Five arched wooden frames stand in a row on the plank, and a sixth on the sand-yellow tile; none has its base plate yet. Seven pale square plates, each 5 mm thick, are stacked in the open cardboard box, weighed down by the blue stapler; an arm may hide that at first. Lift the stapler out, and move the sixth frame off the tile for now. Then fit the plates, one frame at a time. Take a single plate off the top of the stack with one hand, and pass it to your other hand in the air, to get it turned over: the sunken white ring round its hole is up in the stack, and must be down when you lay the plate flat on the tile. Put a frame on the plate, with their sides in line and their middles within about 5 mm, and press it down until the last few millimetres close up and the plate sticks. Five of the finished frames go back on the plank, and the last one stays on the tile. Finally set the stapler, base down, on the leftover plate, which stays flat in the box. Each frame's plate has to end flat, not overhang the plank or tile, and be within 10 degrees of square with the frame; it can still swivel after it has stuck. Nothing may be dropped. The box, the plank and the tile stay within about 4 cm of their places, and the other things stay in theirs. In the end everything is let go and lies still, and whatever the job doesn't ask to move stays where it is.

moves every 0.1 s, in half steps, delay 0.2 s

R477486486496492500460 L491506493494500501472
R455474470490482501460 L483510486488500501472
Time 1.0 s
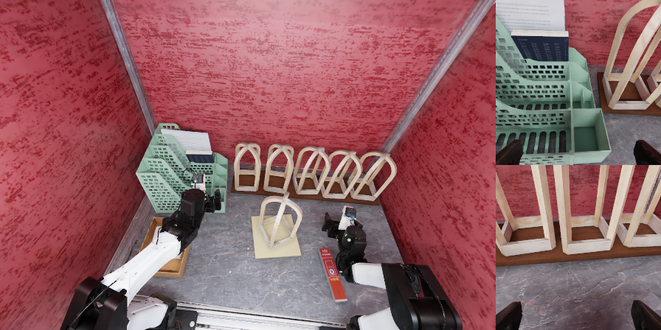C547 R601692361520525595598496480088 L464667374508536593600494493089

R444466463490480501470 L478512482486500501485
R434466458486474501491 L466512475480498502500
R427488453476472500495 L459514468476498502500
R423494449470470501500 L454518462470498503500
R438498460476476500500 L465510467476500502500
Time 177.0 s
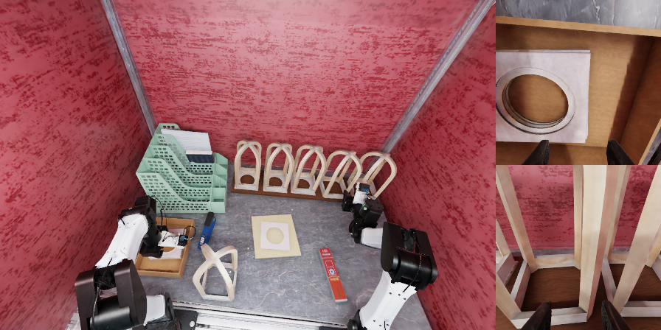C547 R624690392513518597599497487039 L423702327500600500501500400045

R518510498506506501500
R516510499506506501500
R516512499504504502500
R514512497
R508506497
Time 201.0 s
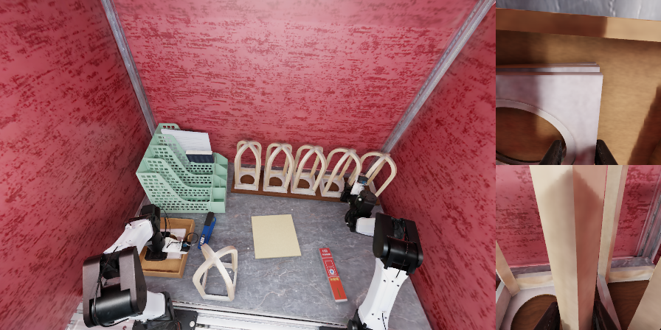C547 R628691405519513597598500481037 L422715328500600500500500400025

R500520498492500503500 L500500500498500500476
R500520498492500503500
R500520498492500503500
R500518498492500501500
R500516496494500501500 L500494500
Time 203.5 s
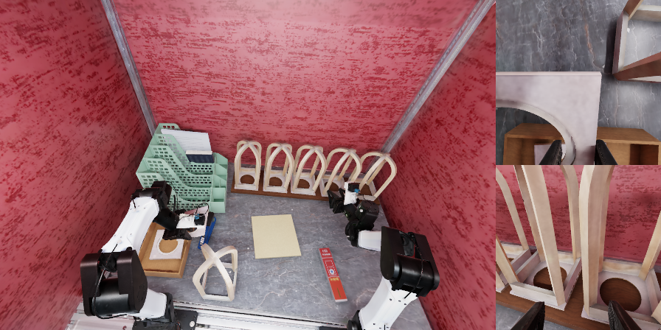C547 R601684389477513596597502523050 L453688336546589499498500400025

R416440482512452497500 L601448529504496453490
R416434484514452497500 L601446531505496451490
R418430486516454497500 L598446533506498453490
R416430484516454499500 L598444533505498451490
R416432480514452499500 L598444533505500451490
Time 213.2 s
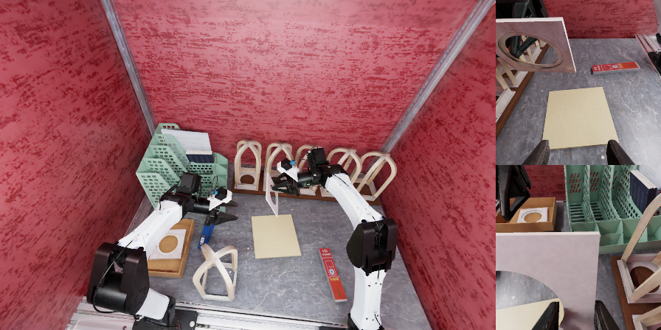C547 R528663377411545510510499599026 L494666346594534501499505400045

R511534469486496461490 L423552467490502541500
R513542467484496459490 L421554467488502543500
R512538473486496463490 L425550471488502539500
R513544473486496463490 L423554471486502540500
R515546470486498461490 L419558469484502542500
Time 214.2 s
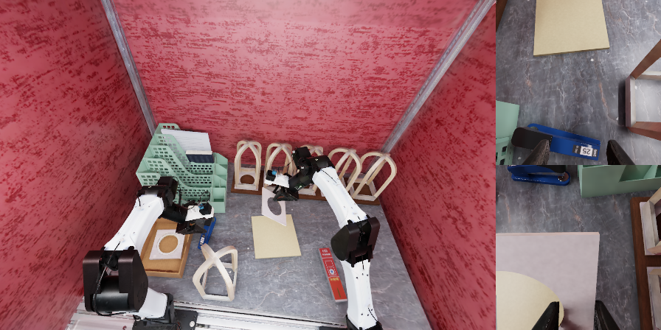C547 R531676373442581504507501600026 L465680341566575505499507400045

R516558474492500459490 L420554461484500540500
R516556476492502463490 L428552459483498536500
R517568472490504461490 L423552453483498538500
R519578470490506459490 L421552451486498540500
R520570476495506464490 L427548455487498535500
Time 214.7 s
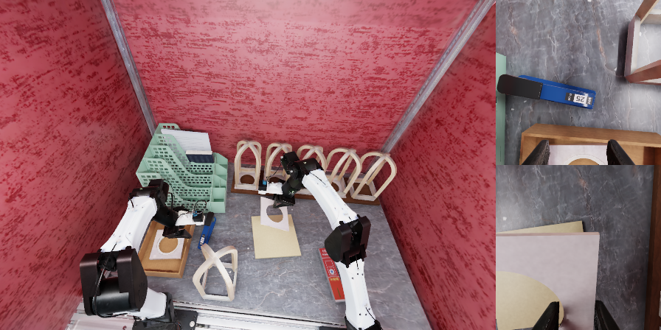C547 R532685370463593502505500600026 L450688339546589505499506400045

R516570478499506464490 L424550457487498537500
R516568482503506464490 L420550459490498541500
R515558485503506468490 L426546463489498537500
R511548491504506478490 L430544462491498535500
R510538497505506485490 L435540468491498531500
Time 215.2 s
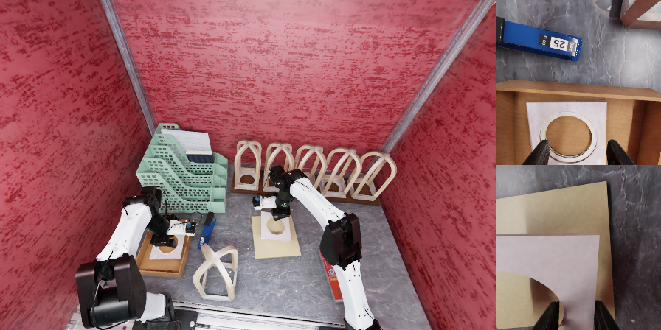C547 R534702364488599498505503600026 L436695333523597504499504400045

R510536497503506490490 L443540467491496529500
R506530495501506492490 L451534470490496525500
R501522494500506496490 L461530474490498519500
R499522492 L476522478491498511500
R501524490 L488520479490498505500
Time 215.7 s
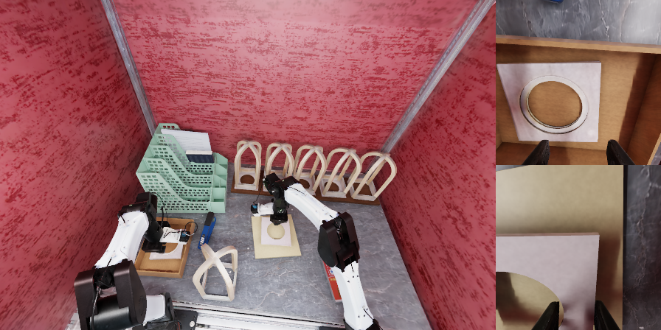C547 R535710364498600501506499600026 L425700330504600504499504400045

R503526490 L496518478490498501500
R501526490 L500518478490498499500
R501526490 L500516478490498497500
R501528488494502499490 L502516478490498497500
R503526488494502499490 L502514482490498497500
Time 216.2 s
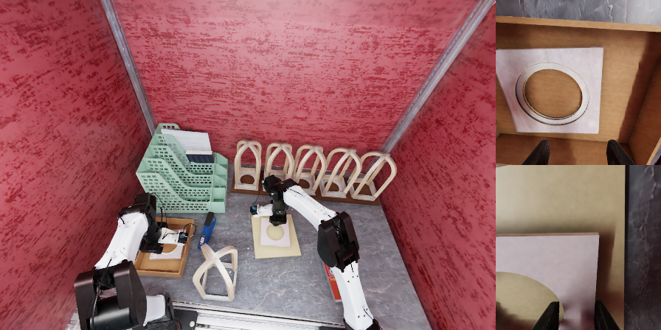C547 R535713364498600502507498600026 L422700330499600504499504400045

R503522486494502499490 L505510485492498499500
R503518486494502499490 L503506490494498499500
R501514486494502499490 L503506490494498499500
R501512486494502499490 L503504494
R500512484492502499490 L502504496
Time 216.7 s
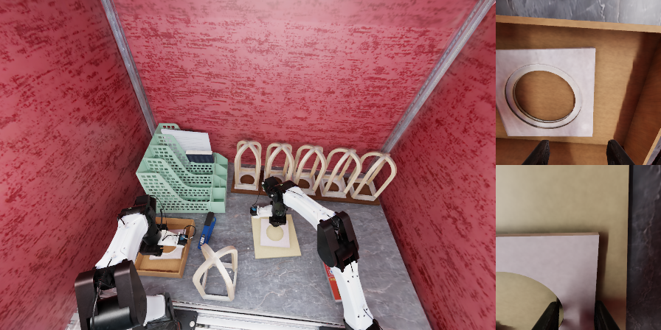C547 R535715365499600503507497600026 L422702328499600502499502400045

R503510486492504499490
R503508488494502499490
R503504490
R501502490
R501502490
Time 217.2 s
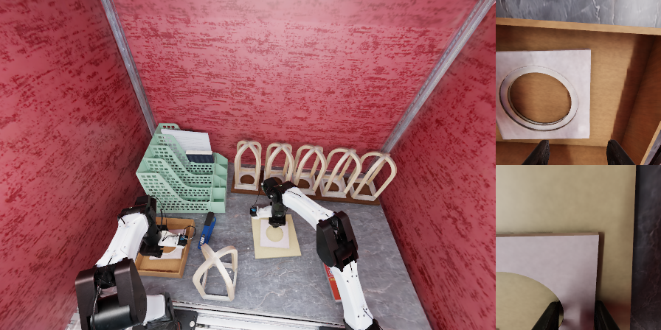C547 R535716364499600502507498600026 L423702328500600500500500400045

R501502492
R499500494
hold
hold
R498500498498500502514
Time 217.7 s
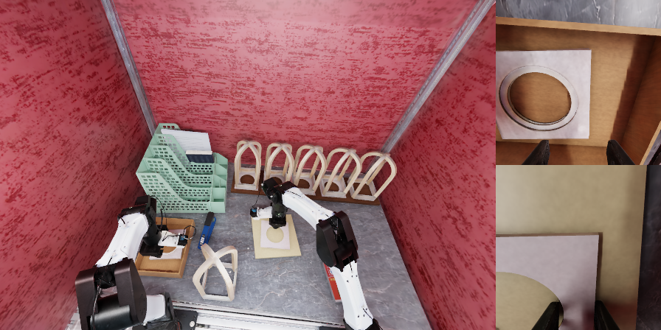C547 R536716363500600501508499600026 L423702328500600500500500400045

R498500498498500502514
R498500498500500502513
R498500502
R500498504
R499498506
R499498506
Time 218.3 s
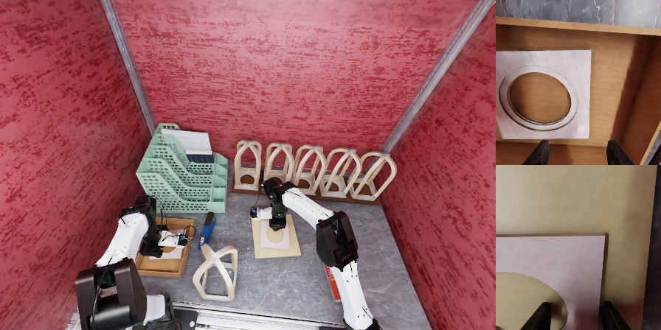C547 R536717362499600499508501600039 L423702328500600500500500400045

R499498506
R501470506
R501444506
R521416512505510508500
R540396522508518517500
R567410526511530527500
R588418536515540533500
R592432540521544536500
R579448547526542540500
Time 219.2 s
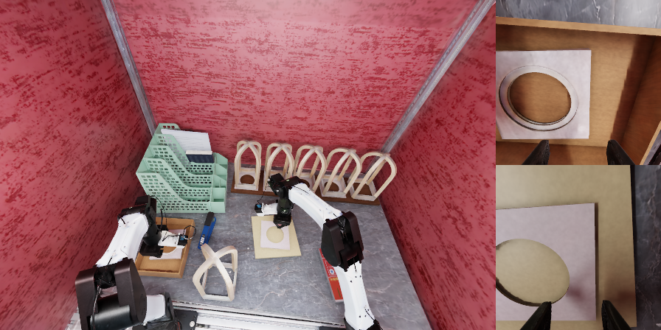C547 R542709362494600496516505599039 L423702328500600500500500400045

R569456552530542541500
R566452558534542541500
R566448564540542540500
R571442568542542538500
R575442567546542536500
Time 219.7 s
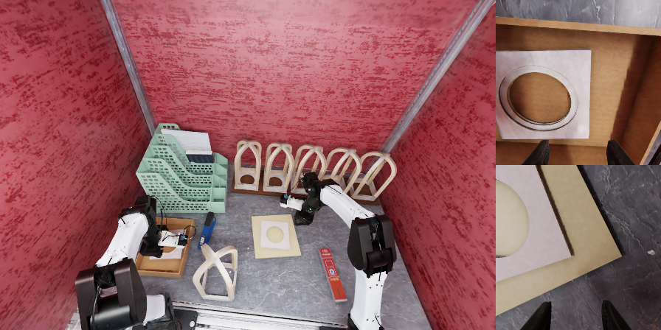C547 R561707364475597504543507590039 L423702328500600500500500400045

R575440569547542534500
R577440569549542532500
R579436571551542529500
R583434573553542527500
R587432572555542525500
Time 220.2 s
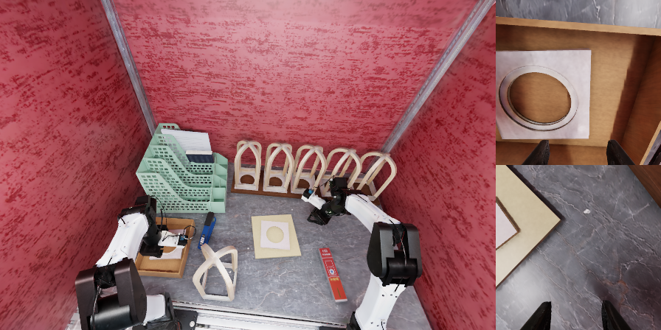C547 R577706369462589526566507575039 L423702328500600500500500400045

R589428572556542523500
R591426572558542519500
R593422574560542516500
R597418573562542514500
R601414573563542510500
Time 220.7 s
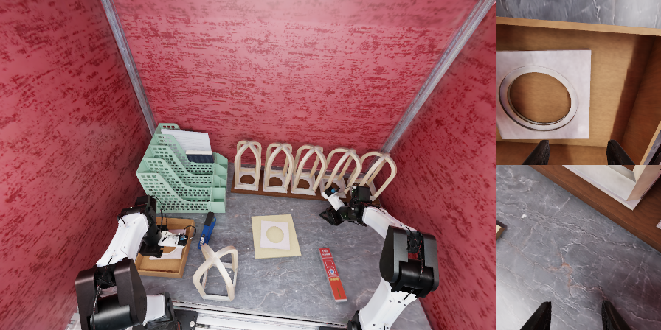C547 R594706374461577551584507554039 L423702328500600500500500400045

R603410571565544508500
R605408570567544504500
R609408568566544502500
R613410566566546498500
R618418563564548496500
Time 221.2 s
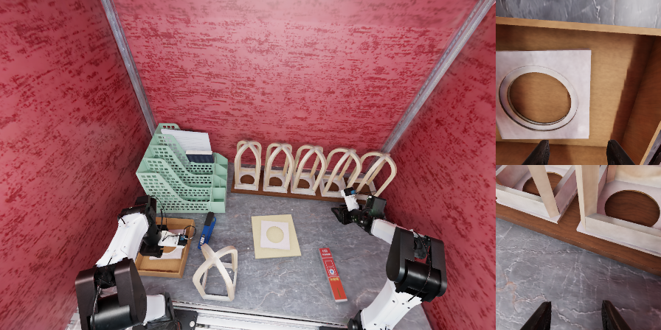C547 R610704380472560575595506530039 L423702328500600500500500400045

R616430553560548494500
R609432546555544491500
R598426539551540489500
R575424531543530488500
R569428526539526488500
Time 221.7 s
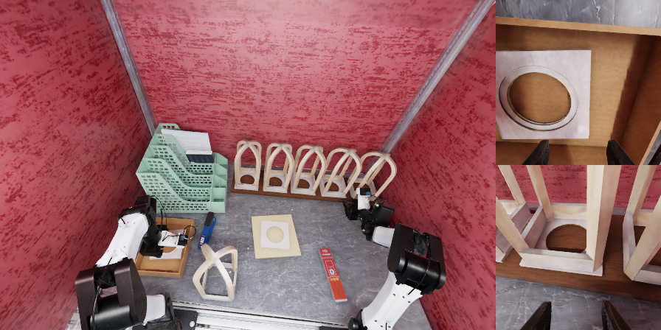C547 R625701387491540591600504508039 L423702328500600500500500400045

R564434522535524489500
R564442518533524489500
R562442516531524489500
R558438517531522489500
R556436517531520487500
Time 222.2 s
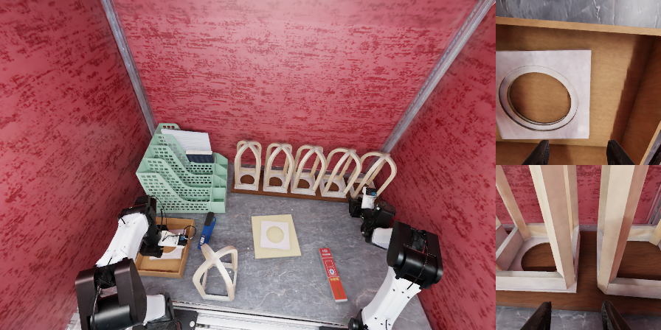C547 R632699389501530595600503498039 L423702327500600500500500400045

R556436515529520487500
R558436515529520487500
R552434515527518487500
R545434514527516487500
R542434514525512490500
